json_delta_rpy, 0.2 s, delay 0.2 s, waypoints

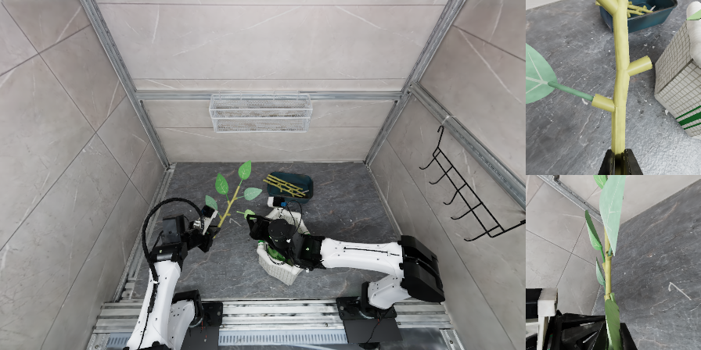R 243 98 249, 73 63 -27, 25 -62 -75, 8. L 246 232 167, 59 -54 -59, -63 -77 8, 8. Camera -127 77 902, 65 -3 -76, -4 -100 1

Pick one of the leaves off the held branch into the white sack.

{"right": {"position": {"x": -2.0, "y": -4.9, "z": 5.8}, "rotation": {"roll": 0.5, "pitch": -0.1, "yaw": 0.8}, "grip": 0.00}, "left": {"position": {"x": 1.3, "y": 4.9, "z": -5.3}, "rotation": {"roll": 0.4, "pitch": 0.7, "yaw": 1.1}, "grip": 0.00}}
